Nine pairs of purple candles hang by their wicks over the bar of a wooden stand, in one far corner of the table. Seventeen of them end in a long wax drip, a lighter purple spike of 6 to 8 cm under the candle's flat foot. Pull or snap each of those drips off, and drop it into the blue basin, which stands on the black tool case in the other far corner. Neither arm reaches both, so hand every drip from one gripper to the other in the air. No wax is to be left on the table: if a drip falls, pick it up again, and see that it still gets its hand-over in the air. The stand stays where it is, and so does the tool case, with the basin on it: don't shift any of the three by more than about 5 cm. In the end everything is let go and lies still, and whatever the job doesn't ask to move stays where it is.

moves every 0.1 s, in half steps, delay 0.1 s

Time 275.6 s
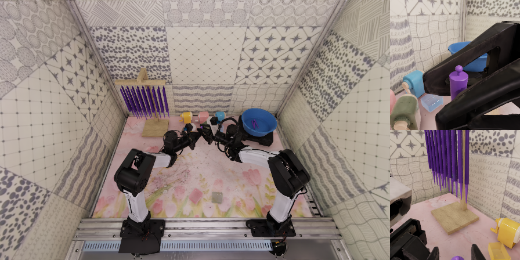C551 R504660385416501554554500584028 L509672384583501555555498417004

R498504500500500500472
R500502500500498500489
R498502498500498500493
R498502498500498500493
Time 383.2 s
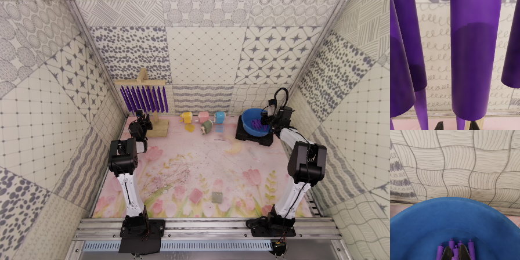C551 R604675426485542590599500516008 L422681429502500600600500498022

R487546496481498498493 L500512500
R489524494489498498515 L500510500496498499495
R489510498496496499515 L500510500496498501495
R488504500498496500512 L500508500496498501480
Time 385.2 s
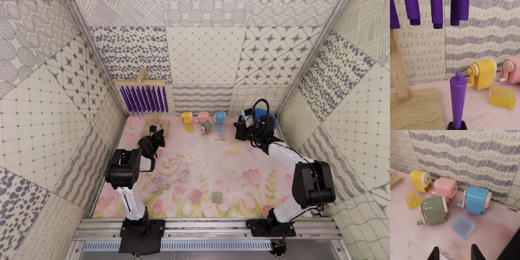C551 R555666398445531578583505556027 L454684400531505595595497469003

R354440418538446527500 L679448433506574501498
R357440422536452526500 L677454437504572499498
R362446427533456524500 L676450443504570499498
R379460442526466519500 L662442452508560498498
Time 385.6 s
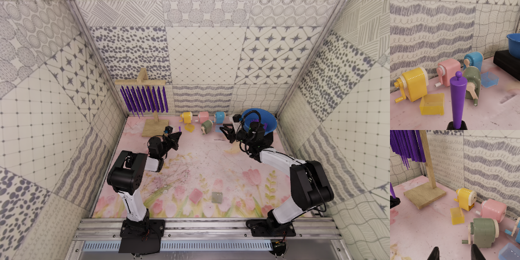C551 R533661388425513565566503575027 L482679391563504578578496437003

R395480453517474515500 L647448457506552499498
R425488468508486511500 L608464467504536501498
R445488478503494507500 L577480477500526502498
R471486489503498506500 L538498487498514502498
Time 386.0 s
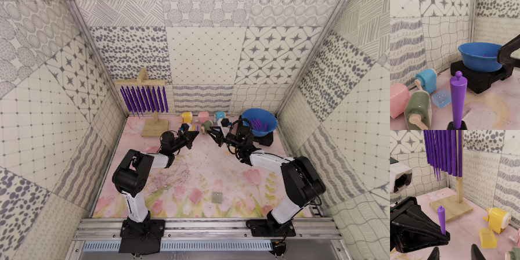C551 R516659381416504554554499584027 L506671385581501559559498419003

R487484496503500506500 L515504495498508502498
R494486501 L504502497
R494486501 L502496498
R494486499 L502494498
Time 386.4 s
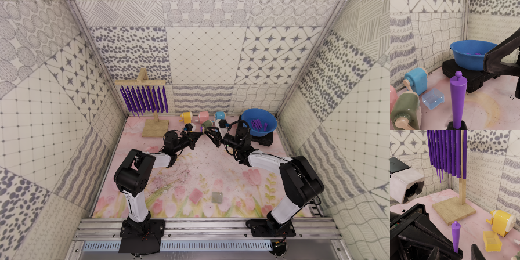C551 R514659380416503554554499584027 L509672384583503556556496418003

R494486499 L502492498
R496486499 L502492498
R496488499 L500492498
R498494498 L500494500
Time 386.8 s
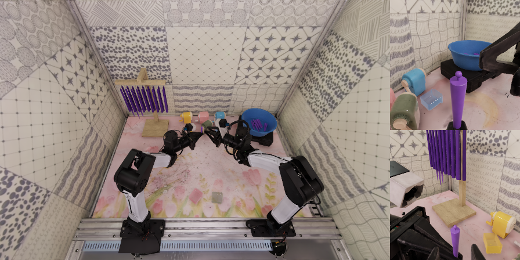C551 R514658380416501554554500584027 L509672384583503555555497417003

R498498498 L498496500
L498496500
L498496500
L498496502
L498496500
L498498500
L498498500
L498498500
hold
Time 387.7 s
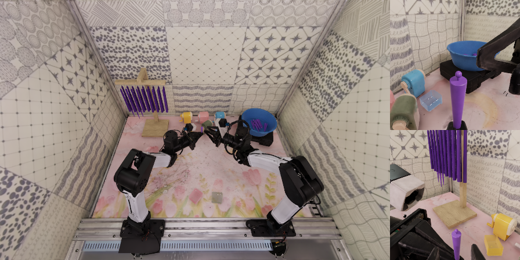C551 R513657380416501554554500584027 L510672384584502554554498416003

R489504506
R478506514
R464512523
R457516529
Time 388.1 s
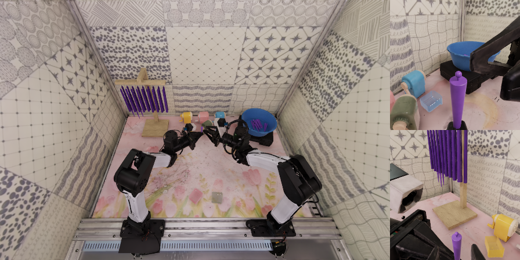C551 R511658381415501553553500585027 L510671384584502554554498416003

R462518526
R470516522
R486508513
R495500507
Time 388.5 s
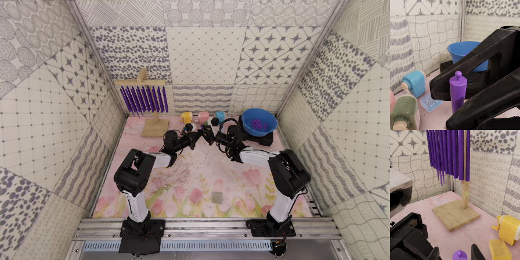C551 R505661385415502553553500585027 L509671384584502555555498416003

R501496504
R500496502
hold
hold
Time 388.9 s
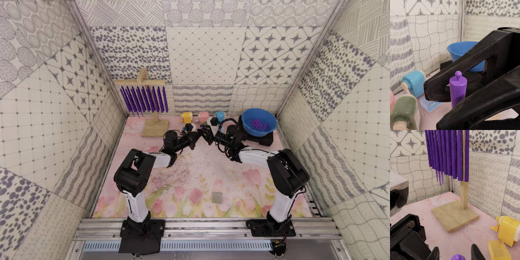C551 R505661385416501554554500584027 L509671384584502555555498416003

hold
hold
R500502500500502500472
R500502500500502500472
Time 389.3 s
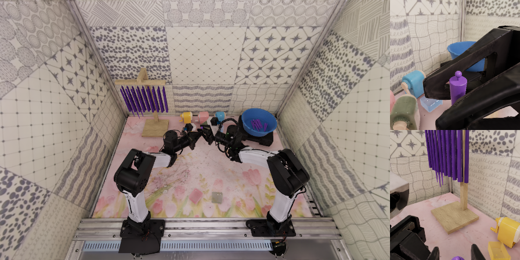C551 R505661386416501554554500584019 L509671384584502555555498416003

R500502498500500500490
R497502496500498500493
R497502496500498500493
R497502496500498500493
L498500498500500500520
L498500498500500500520
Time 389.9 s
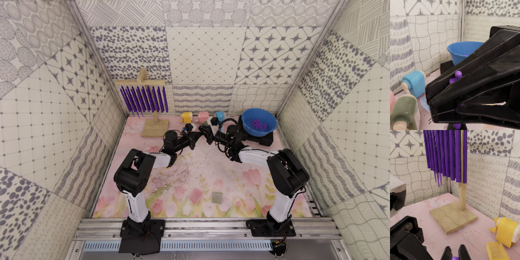C551 R505660386416500555555500584008 L509671384584502554555498416005

R520502510 L475502495500498500515
R543502522 L452500493500494500500
R585500541495508497493 L411500501502484500500
R621500556495514497493 L385490508506476499500
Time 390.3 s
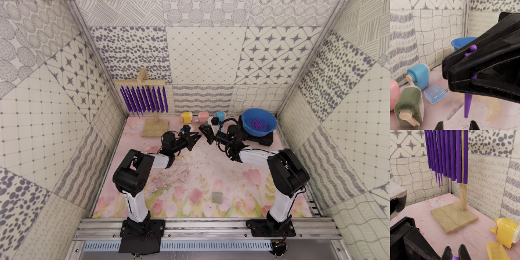C551 R507660387416500554554499584008 L504675384582504558558496418022

R646498559491524494493 L364486524508464498500
R657494553489530494493 L356490534508456498500
R661490544486536492493 L352496547508448498500
R664488539486540490493 L348500556508442498500
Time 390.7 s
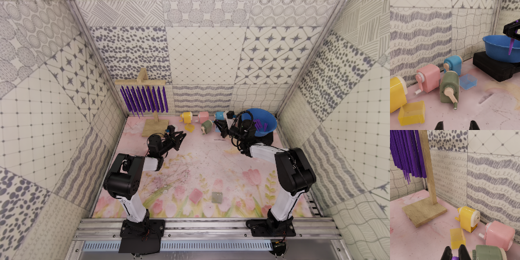C551 R530661399426503567567501574008 L481676388568504573573496432022

R666494539484546489493 L347502564506436501500
R669504543481550487493 L345508571504434501500
R672504548479552488493 L346522577502434500500
R675498552482554489493 L343524583500434500500
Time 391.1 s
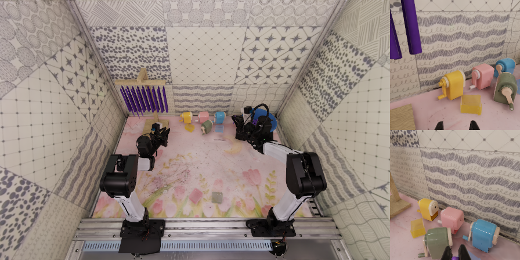C551 R556661407443511581582503557008 L457677397541502591591499459022

R677492553486552489493 L342516590502440500500
R677500551486550489493 L343506592504444499500
R662518548484544491493 L357508585504458499500
R647534545480538492493 L376516577502472500500
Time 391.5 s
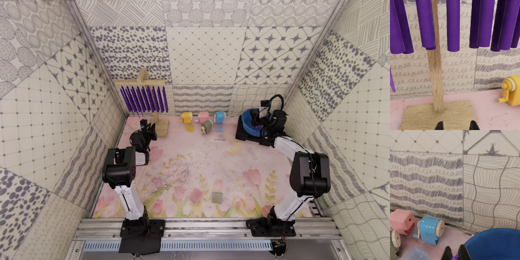C551 R583657416467516593594501534008 L432680410511502599599500489022

R610540532482526493493 L412520560498486498500
R584530522485518495493 L440520546495494497500
R549518509491510496493 L475518529
R527508503493506497493 L498516519495504497500
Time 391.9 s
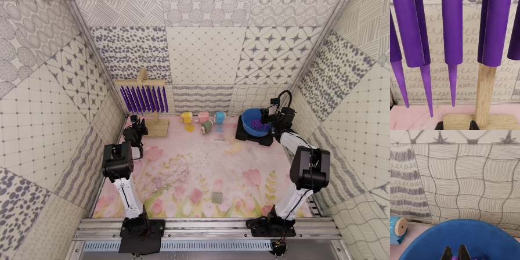C551 R600662422480523595598501520008 L416680419499500600600500501022

R516504497495504497493 L506518511495506497500
R514504497496504499493 L506516511495506497500
R514502497 L506516511495504497500
R514502497 L504516511
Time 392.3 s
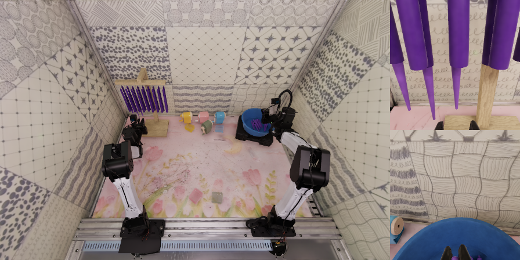C551 R601662423481524595598501520008 L415680419500501600600500500022

R512500498 L503514507
R512498498 L503508506
R506498499 L502502502
hold
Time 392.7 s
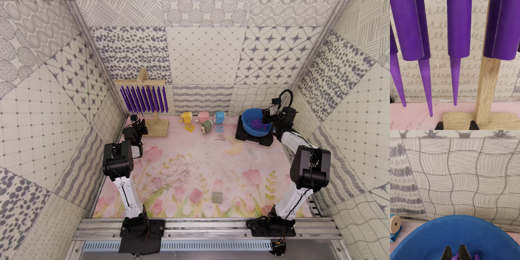C551 R602663422482525595598501518008 L416683420501503600600499499022

R500496500
R500496500
R498496500
R498496500
R498496500
R498496500
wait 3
R499518504493500497493 L499498518
R498538509485500497493 L497498537
R497568515470500494493 L497500549
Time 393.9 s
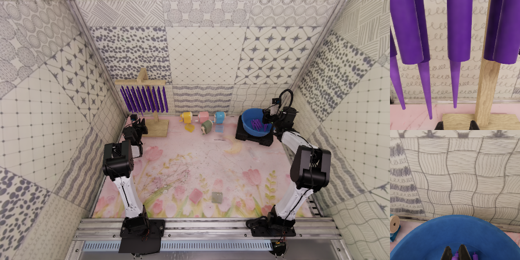C551 R603663423483526595598500518008 L415682422501502600600499499022

R497602517456500494493 L499508549
R495622515452500493493 L502516530
R491626508452500495493 L505516513
R489602498465498497493 L505516503
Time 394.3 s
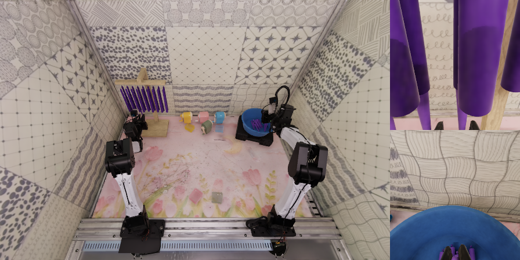C551 R604671427484539591599499517008 L415681429502500600600499498022

R493574493477498498493 L502512502
R495548493485498499515 L502510502498500500495
R493534497492498500515 L502510502498500500495
R493530497492500500512 L502508502498500500480
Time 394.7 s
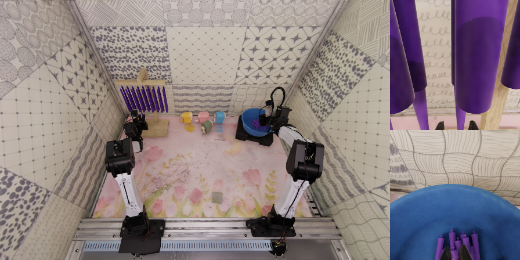C551 R603679426485548586599500517016 L415682429502501600600499498019

R493526497494500499500 L502506500498498500483
R486512492494500499506 L500502500500498500495
R478498490494498501506
R459478477494498501500 L498510498
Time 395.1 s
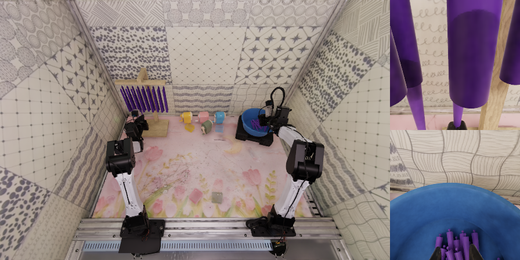C551 R603679426486549586599499517026 L415682429502502600600499498003

R445454468 L498520498
R423432450500494502500 L499528484
R408418436505490505500 L502536469
R398434424510484510500 L519536431
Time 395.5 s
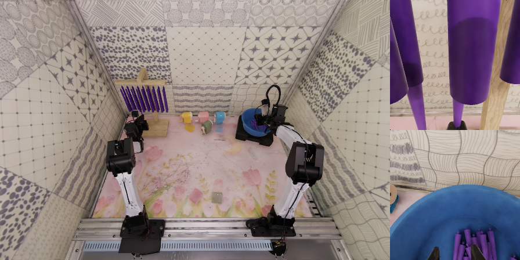C551 R595673423484550585598498520027 L415682428501499600600500499003

R395456419509478515500 L536534403494500499498
R391478421511470516500 L571520384491512498498
R386476426516462519500 L600454387506522501498
R378468428523458522500 L626402402521534502498
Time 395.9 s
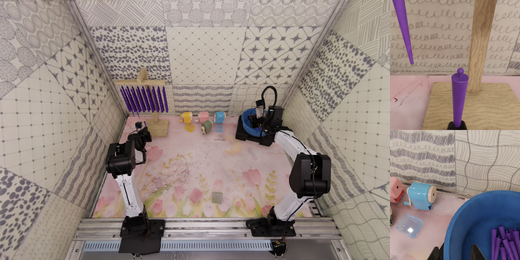C551 R579666411472545585595501531027 L422697413503512599600497497003

R372460427529454523500 L642392413525544503498
R368458426531450525500 L655412425521554502498
R368456426533448524500 L659436428515558501498
R369460425533450524500 L664446434510564500498
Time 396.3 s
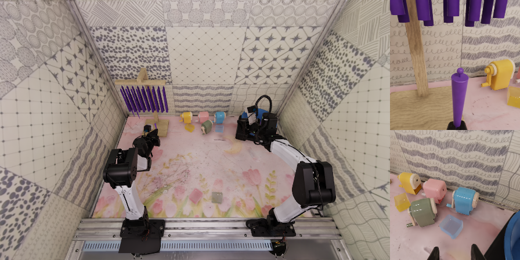C551 R560664401451533581586504551027 L444685401524505597597497476003

R369462425531450525500 L665448436508566500498
R369462425531452523500 L668450441506566501498
R370462427531454523500 L668454443504564501498
R375470431527458521500 L667454449504562501498
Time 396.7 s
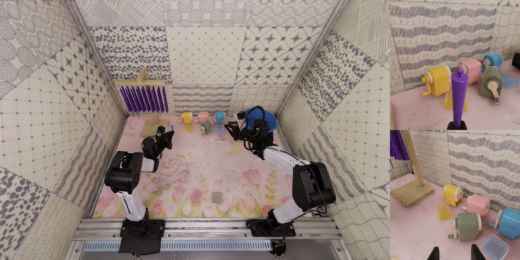C551 R540660391430517570571503570027 L471680393554503584584497446003

R380482438522462520500 L664448454506558501498
R397498451513472514500 L645450460506550501498
R411510462506482511500 L629460463504542501498
R436512474501490506500 L594476472502528502498
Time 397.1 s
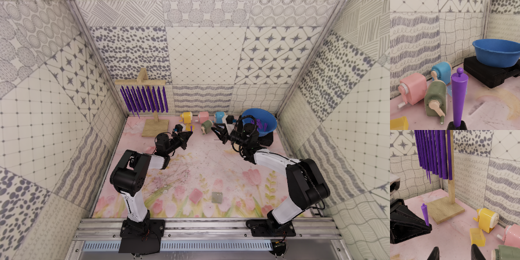C551 R521655383418503556556499583027 L498673387576501565565498424003

R454512484 L568490481498520502498
R479512496 L535502489498510502498
R492510502 L513504495498506502498
R497508505
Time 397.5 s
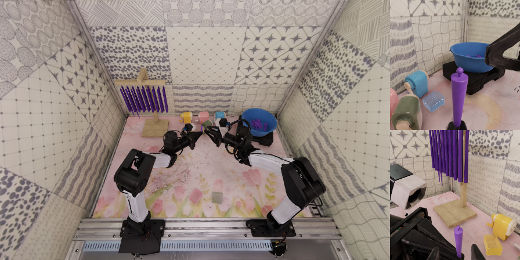C551 R514656379415502553553498585027 L509671384583501556556498417003

R496508503
R496508503 L500496498
R496508501 L500494498
R496508501 L500494498
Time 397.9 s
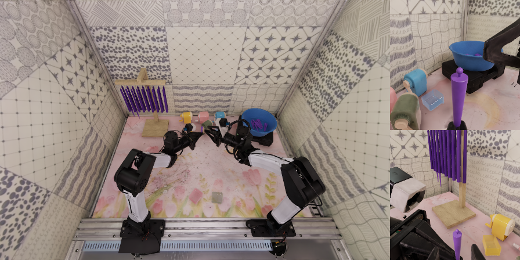C551 R514656380416501554554498584027 L509672384583502556556497417003

R498506498 L500494500
R498504498 L498494500
L498496500
R500504498
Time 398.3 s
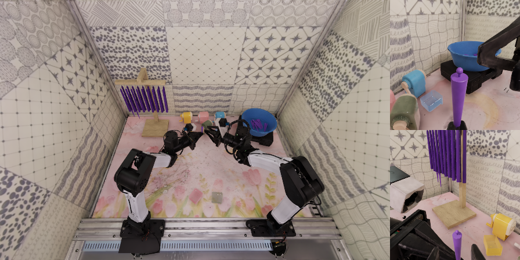C551 R514656380416501554554500584027 L510672384584502555555498416003

R500504498 L496498501
R500504500 L496498501
R500504500
R502504500
R502504500
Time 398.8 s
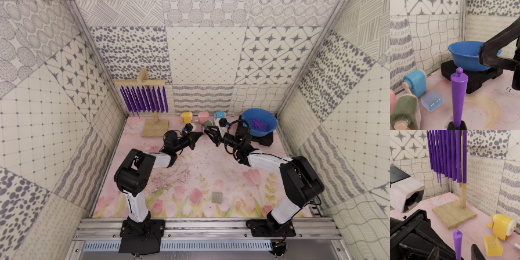C551 R513656380416501554554500584027 L509672384583502555555498417003

R502504500
R500504500
R500504498
R500504498
R502504500
R500504498
R500504500
R500504500
R500504500
R489506506
R478508514
R464512525
R454502533
R458490535507502505500
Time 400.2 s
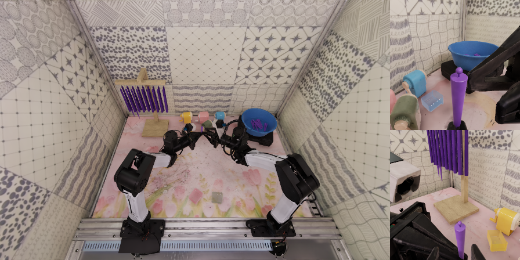C551 R510662381415504553553502585027 L509672384583502555555498417003

R467484529509502504500
R481478520509504504500
R490474514507502505500
R493476507507502505500 L502496498
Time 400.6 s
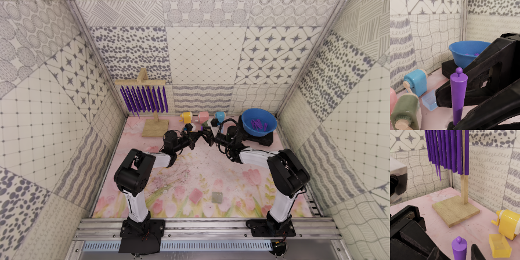C551 R506664385416504554554501584027 L509672384583502555555498417003

R493476507507500505500 L502496498
R493476507507500505500 L502496498
R493476507507500503500 L502498498
R495478505505500503500
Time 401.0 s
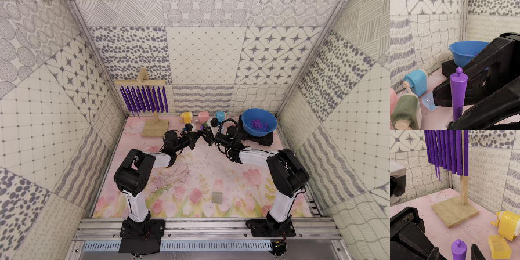C551 R505663385416503554554501584027 L509672384583502555555498417003

R498482502
R500490502502502502472
R502496500502502500472
R500496500500500500489
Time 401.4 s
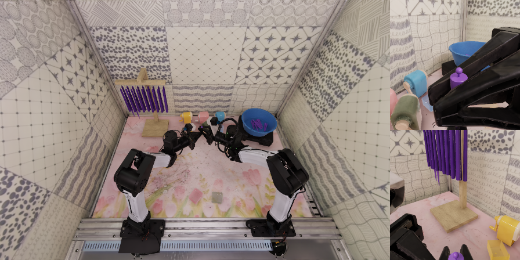C551 R505661386416502554554500584009 L509671384583502555555498417003

R499496496500498500493
R499496496500498500493
R500496498500498500493
R500496498 L500500500500500500520
L498500498500500500520
R520496510 L475500495500498500515
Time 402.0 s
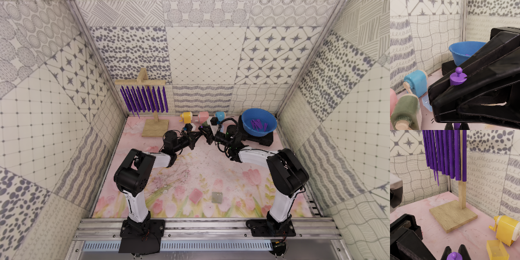C551 R505661386416502555555500584008 L509671384583502555555498417014

R541498521 L449502491500496500500
R583496539498506498493 L405504504500484500500
R619496554498514498493 L369506519502472500500
R646494557493524495493 L346510536502460500500
